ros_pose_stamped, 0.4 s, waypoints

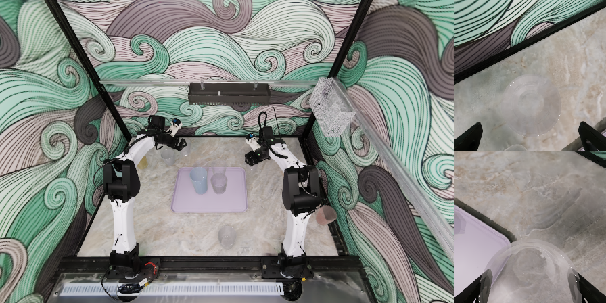R 482 -204 112, 43 27 -86, 52 -85 -1, 82. L 588 204 130, 58 -33 -75, -50 -87 0, 96. Camera -130 -64 879, 65 0 -76, 0 -100 0
right_pose: {position: {x: 0.4823, y: -0.2044, z: 0.1123}, orientation: {x: -0.928, y: -0.262, z: -0.254, w: 0.075}}
right_gripper: {position: 0.0821}
left_pose: {position: {x: 0.5877, y: 0.2037, z: 0.1301}, orientation: {x: 0.903, y: -0.241, z: 0.343, w: 0.091}}
left_gripper: {position: 0.0962}

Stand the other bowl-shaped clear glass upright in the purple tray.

right_pose: {position: {x: 0.4621, y: -0.1575, z: 0.1275}, orientation: {x: -0.896, y: -0.332, z: -0.276, w: 0.104}}
right_gripper: {position: 0.0714}
left_pose: {position: {x: 0.5876, y: 0.2034, z: 0.1302}, orientation: {x: 0.903, y: -0.241, z: 0.344, w: 0.091}}
left_gripper: {position: 0.0968}
